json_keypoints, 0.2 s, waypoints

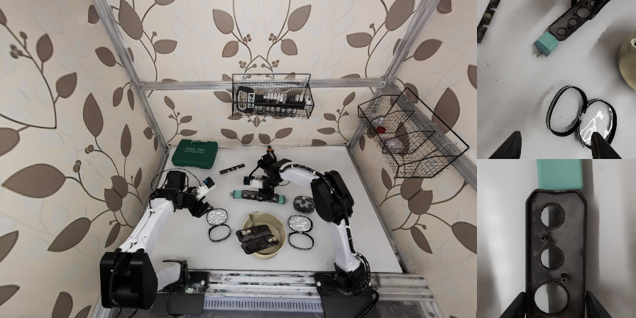R 370 -18 38, 2 35 -94, 99 -16 -3, 50. L 266 218 150, 36 -48 -80, -79 -61 1, 62. Camera -145 48 887, 66 4 -75, 1 -100 -4
{"right": {"points": [366.7, -60.0, 150.1, 335.1, -12.7, 38.8, 404.3, -23.7, 36.5]}, "left": {"points": [222.7, 275.9, 245.8, 233.6, 193.0, 150.5, 298.9, 242.8, 149.9]}}

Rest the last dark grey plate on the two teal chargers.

{"right": {"points": [366.2, -58.2, 162.3, 342.6, -10.1, 50.3, 405.4, -20.0, 50.8]}, "left": {"points": [222.8, 275.9, 245.8, 233.2, 192.6, 150.5, 299.3, 243.1, 149.9]}}
